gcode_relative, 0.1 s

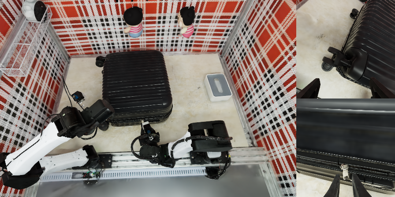R 152 29 111, 95 27 -15, 28 -96 2, 22. L 169 233 262, 67 8 -74, 44 -85 30, 76. Camera -166 17 930, 50 -1 -86, -4 -100 -1

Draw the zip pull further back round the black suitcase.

T1 G91 G1 X0.0 Y0.0 Z0.0 A0.0 B0.0 C0.0 S23.2
T2 G91 G1 X-1.1 Y1.0 Z-6.8 A-1.7 B-1.3 C3.4 S77.1
